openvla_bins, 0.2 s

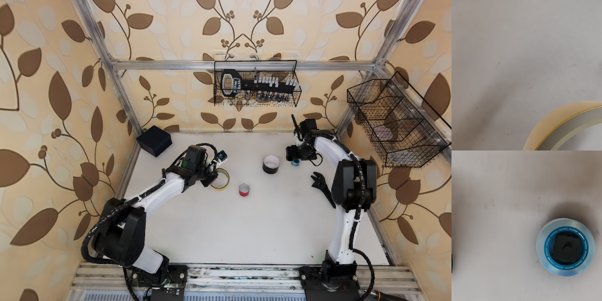R 336 34 1007, -4 33 94, 100 -5 6, 80. L -49 85 889, 43 3 90, 58 76 -30, 10. Camera 888, -1 -64 -77

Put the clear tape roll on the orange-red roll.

138 126 136 125 133 133 220 151 142 128 100 119 116 0
